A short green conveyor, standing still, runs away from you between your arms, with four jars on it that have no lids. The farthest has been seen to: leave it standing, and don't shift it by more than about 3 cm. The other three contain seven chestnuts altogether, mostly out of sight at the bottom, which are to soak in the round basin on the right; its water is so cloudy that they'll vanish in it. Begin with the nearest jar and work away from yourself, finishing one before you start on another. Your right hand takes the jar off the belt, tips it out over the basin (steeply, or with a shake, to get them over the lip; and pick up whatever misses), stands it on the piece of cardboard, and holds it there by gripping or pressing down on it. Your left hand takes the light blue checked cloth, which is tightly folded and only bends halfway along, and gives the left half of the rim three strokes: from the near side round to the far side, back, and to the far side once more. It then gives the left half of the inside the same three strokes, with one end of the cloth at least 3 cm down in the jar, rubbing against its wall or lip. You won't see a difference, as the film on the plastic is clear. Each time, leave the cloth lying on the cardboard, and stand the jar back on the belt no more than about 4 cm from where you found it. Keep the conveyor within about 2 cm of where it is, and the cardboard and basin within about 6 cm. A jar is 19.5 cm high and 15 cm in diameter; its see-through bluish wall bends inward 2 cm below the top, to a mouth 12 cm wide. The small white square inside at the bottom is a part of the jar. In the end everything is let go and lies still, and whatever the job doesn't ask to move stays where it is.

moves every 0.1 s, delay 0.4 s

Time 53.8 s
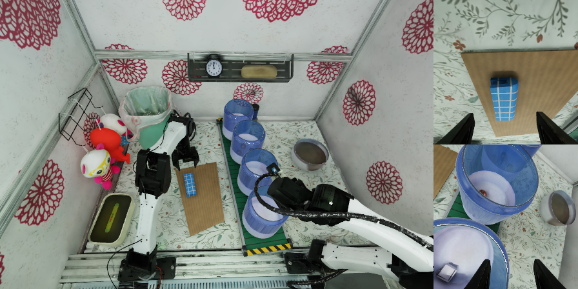C552 R563659340509573567584458534045 L470704377506598480598498522069

R494501545504507501500
R496500532503505501500
R497495518503503501500
R496491511504501501500
R496491507504500501500
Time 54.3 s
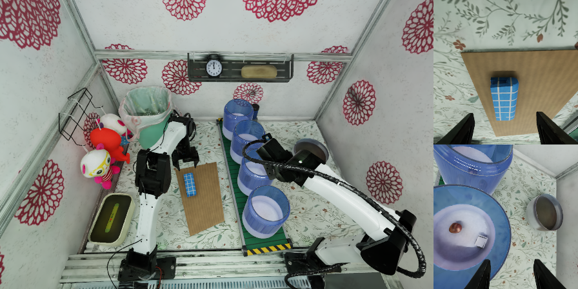C552 R562661363523573564588456518045 L470704377506598479598498522069

R497491506503500501500
R497491506503500501500
R497492506503500501500
R498493505
R499497503
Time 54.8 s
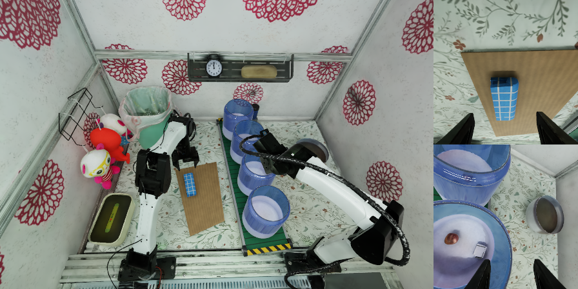C552 R562662366524573564588456516045 L470704377506598479598498522069

R499499502
hold
hold
hold
hold
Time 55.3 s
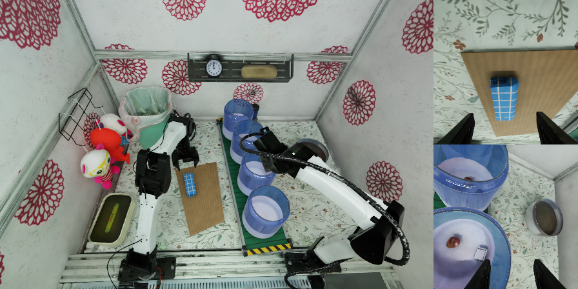C552 R561660367524571566589457515045 L470704377506598479598498522069

hold
R499502503501500501500
R498504506502499502500
R500512509
R502520510501499501500
R505527509
R506528510
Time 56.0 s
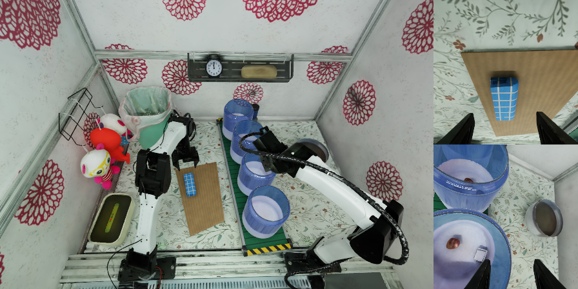C552 R561660368523571567589457515045 L470704377506598479598498522069

R506525510499498500500
R505523508498498501500
R503520505497499501500
R503519501496499500500
R501517498496499500500
